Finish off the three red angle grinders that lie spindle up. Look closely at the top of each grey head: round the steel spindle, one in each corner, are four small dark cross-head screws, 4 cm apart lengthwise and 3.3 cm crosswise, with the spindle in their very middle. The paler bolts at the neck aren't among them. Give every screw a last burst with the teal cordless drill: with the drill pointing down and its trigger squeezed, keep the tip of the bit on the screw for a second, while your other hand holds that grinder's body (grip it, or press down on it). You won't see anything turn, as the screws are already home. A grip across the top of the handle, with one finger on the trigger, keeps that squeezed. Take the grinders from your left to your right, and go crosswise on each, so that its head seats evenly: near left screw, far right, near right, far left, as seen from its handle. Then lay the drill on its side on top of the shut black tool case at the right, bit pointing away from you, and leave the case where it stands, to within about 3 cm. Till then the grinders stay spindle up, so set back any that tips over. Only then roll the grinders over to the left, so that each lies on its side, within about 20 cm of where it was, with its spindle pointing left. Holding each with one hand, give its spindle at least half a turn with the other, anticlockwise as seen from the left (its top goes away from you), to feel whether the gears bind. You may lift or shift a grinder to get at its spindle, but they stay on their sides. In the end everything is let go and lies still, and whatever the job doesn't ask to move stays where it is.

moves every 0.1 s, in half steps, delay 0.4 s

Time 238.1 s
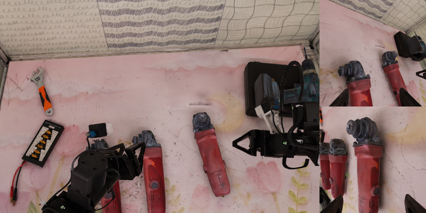C562 R556699324434571525575564517082 L480682318544546577583446485065

R485490513514508497500 L440548489484484531500
R483488515514506497500 L440548489486482529500
R487486517514506499500 L442548489484482529500
R491486518514506499500 L442546489486484529494
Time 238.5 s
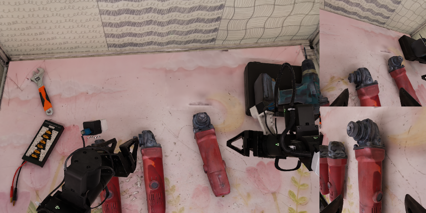C562 R553701325436571528576563516082 L476679320539544581587454484065

R495486518514506499500 L442546491488484529494
R499486514512506499500 L446548489487484525500
R499482514512504501500 L453552488483484523500
R501480514512504501500 L455558484479484519500
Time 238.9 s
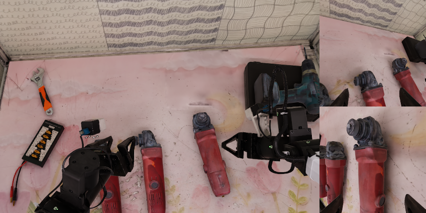C562 R550702325437572530577561516082 L474678321535543583590460483064

R501478514512504501500 L457562482477486519500
R501480512512502501500 L459562482477486519500
R499482510510502501500 L459562482477486519500
R500488508 L461562480477488517500
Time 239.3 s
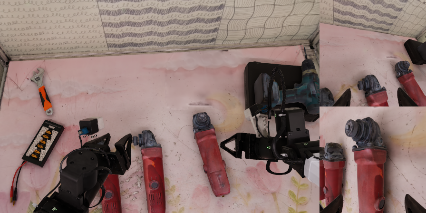C562 R549703325438572531578561516082 L472676322532541586592464483059

R500496504 L469560478477492515500
L479554479479496511500
L491542482482498509500
L495530486486500505500
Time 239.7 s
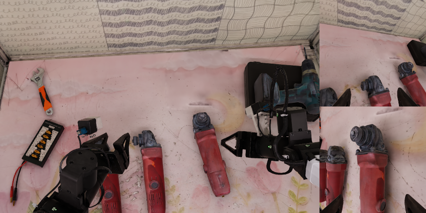C562 R549701327438570535578560518082 L470677322528541587593466486059

L499520490490500503500
L500510494
L504504498
hold
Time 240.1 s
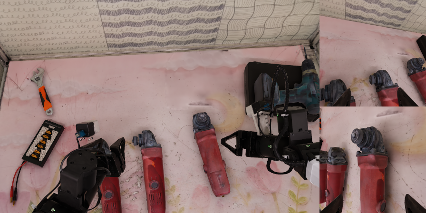C562 R549700327438570536578560518082 L467682321523548585595470491059

L504496502
L502496504
L502496504
L502496502
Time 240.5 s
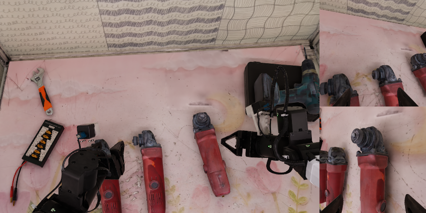C562 R549700327438570536578560518082 L466684319522552583595471492059

L502496502
L502496502
L502496502
L502496502
R480522497501504490500 L502494504502502500500
R460542494503508482500 L502494506
R446562495503508484500 L504490508504506502500
R452572504503510488500 L503486510506510504500
R469568520504512494500 L501476516510514509500
R475566525504512496500 L503468522513518511500
R481550523504508498500 L505462526517524513500
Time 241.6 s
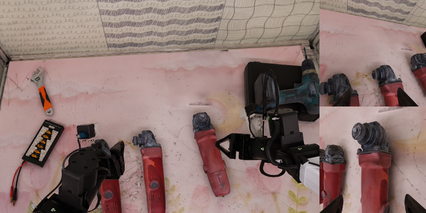C562 R544703325441572535580556519082 L466685319522552582595471493059

R483536521504506500500 L505458526519528517500
R491522518504506500500 L505454528521532521500
R497516512 L504450530525536523500
R502514506 L504450530527538525500
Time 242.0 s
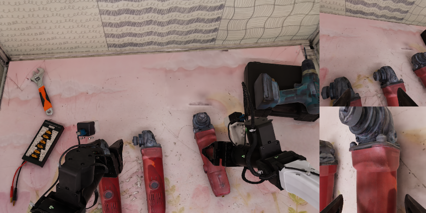C562 R538713325444575536583553518082 L466683321524551582596474488059

R504516504 L503452528529538528500
R504518500 L505454526531540528500
R504518500 L503452526533540528500
R504516500498502498460 L501454524533540530500
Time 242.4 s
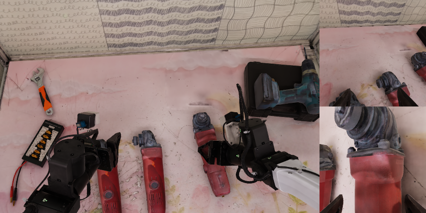C562 R536715327445574539583553518082 L464679326530547583595484475059

R502510500498500498460 L499454522535538530500
R498502500500500500460 L499456520535538530500
R498502500500500500460 L497460518535538530500
R500502500500500500460 L495464518534538532500
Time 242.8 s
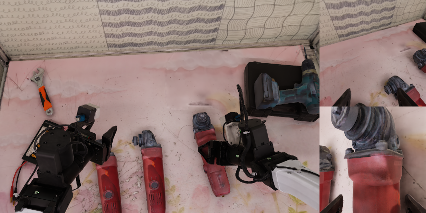C562 R536716327445574540583553517075 L462674330537542583592499460059

L493466516536538532500
L493470512536538532500
L491474510536536532500
R498502500500500496490 L490478507537536530500
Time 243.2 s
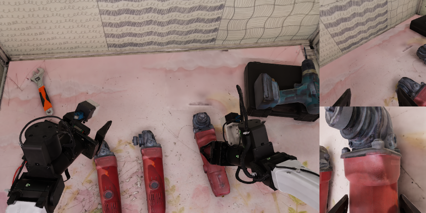C562 R536717327446574539584552516068 L459670333543537582584517448059

R496502500500500492490 L488480507537536530500
R492500500503502480490 L486484505537536530500
R486498497506504468490 L486486503537536530500
R484496497506504458490 L486490499537536528500
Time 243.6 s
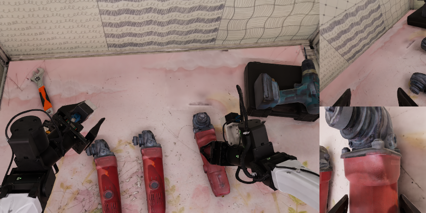C562 R536717327446574539584552516068 L456668336550533580572536441059

R500500500500500500490 L500500500500500500500
R500500500500500500490 L500500500500500500500
R502500498497498512490 L504498498
R498500496498498506490 L498496496
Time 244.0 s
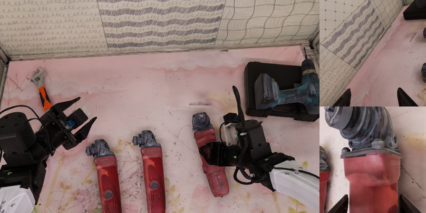C562 R536717327449576541586549517068 L451668338556529578558554439059

L500494496
L500494496
R500498498500498500490 L498492496504502502500
R500496498 L498490498506502502500
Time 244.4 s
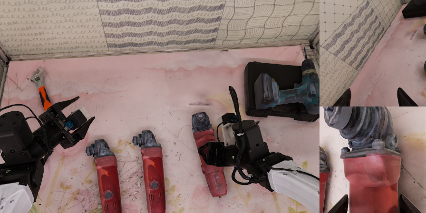C562 R535717327451577541587547516068 L450669338556529578556555439059

R498494498500498494490 L496482498510506505500
R498492498501500488490 L494474500514508507500
R494490498503500480490 L492462500521512511500
R492488498503500474490 L490450501529516516500
R490486495504502466490 L490446501533520518500
R490486497504504462490 L490446499535520520500
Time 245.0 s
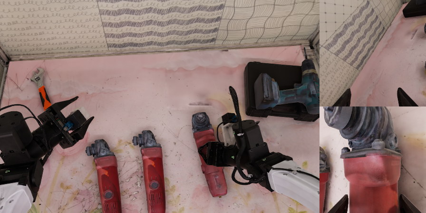C562 R535717327451577541587547516068 L449669338556528578556557439059

R490486497504504460490 L490456497533522522500
R490486497504504460490 L490466497533522522500
R490488497504504458490 L490476497529522522500
R490488497504504458490 L490484495527522519500
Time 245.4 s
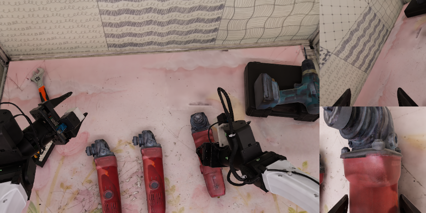C562 R534716326461581543592535516068 L446663339558523578549567444059

R490490497504506458490 L490492495525520519500
R490490497504506460490 L488498493525520519500
R492492498504508460490 L488508493523520517500
R492492498504508462490 L486514493521520517500
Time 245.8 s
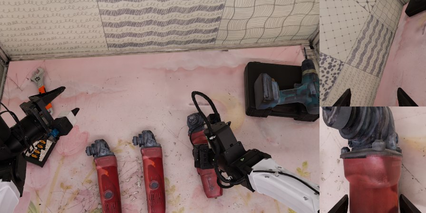C562 R532716326479586546598515516068 L443658339561517577537580453059

R492494498504508462490 L486522491519520515500
R492494498504508462490 L487528489517520513500
R492494498504508462490 L487536485515520511500
R494496498504508462490 L489544483514520509500
